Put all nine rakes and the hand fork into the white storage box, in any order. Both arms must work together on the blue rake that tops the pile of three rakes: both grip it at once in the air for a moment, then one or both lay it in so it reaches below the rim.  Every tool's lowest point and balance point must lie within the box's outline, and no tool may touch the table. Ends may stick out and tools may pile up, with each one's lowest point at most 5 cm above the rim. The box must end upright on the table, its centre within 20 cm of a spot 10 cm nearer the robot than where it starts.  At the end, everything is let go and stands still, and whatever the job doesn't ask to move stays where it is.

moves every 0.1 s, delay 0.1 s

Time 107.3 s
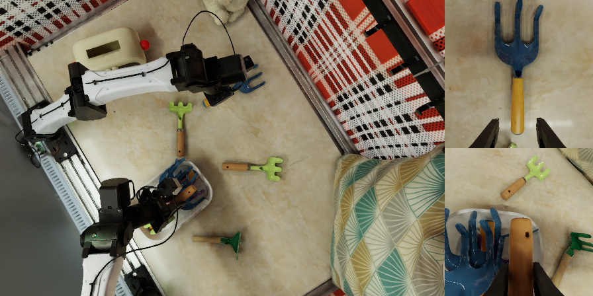C587 R472696222570569520556465425022 L500705302524596511547499412037

R500514500
R500515499
R500516500
R500517500
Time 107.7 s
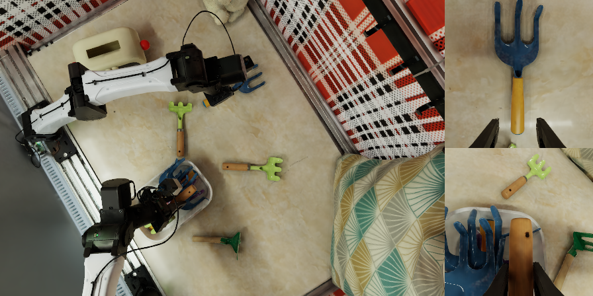C587 R472698222569569521556466425022 L500705302524596511547499412037

R500517500
R500518499497499500490
R500520499497499501490
R499521498496499501490
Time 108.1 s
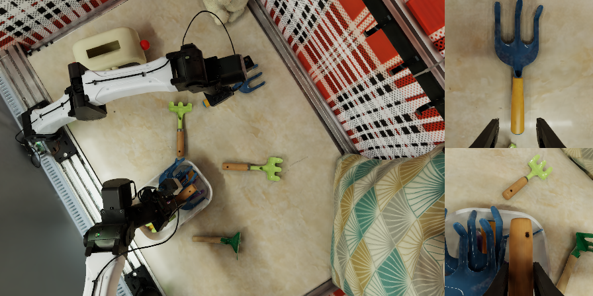C587 R473699223570568522556467424022 L500705302524596511547499412037

R499520499496499501490
R499520500496499501490
R499520499496499501490
R498523499495499502490
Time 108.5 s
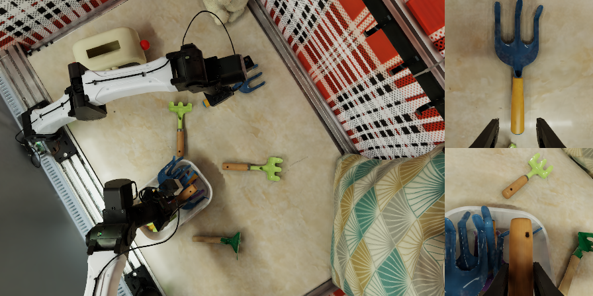C587 R473701223571567522556467424022 L500705302524596511547499412037

R498525498495499502490
R497526498495499503490
R496528498494498504490
R495528499495498504490
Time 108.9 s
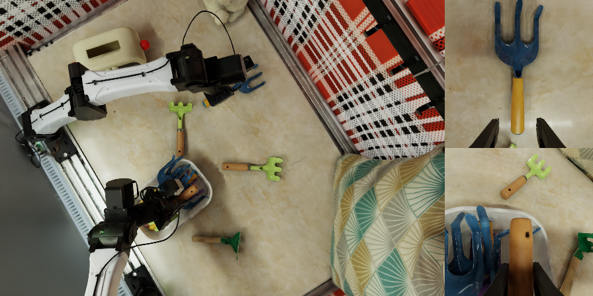C587 R474703222572566522554466423022 L500705302524596511547499412037

R495525500496498504490
R496523500497498504490
R497522500496498503490
R497521500496498503490
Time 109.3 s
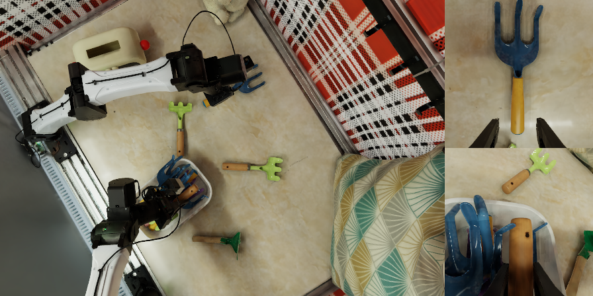C587 R473706222571567521555466424022 L500705302524596511547499412037

R497522499496498503490
R497524499496498503490
R496525499495498504490
R500500500500500500490
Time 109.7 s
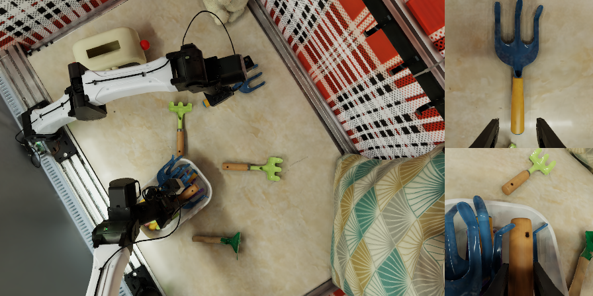C587 R474707223572565522554466423022 L500705302524596511547499412037

R500500500
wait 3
R500501500500500500515 L501515501
R500501500500500500515 L501527501
R500501500499500500513 L501531502
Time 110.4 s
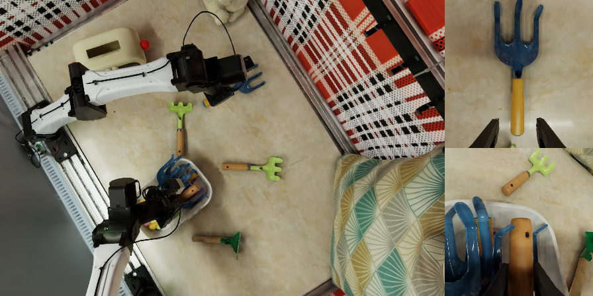C587 R474707223573564522553466423029 L500708302523597511547499412037

R498504501 L506520503
R498504501 L514506505502500494500
R498504501 L514504505502500494500
R498504501 L509508504501500496500
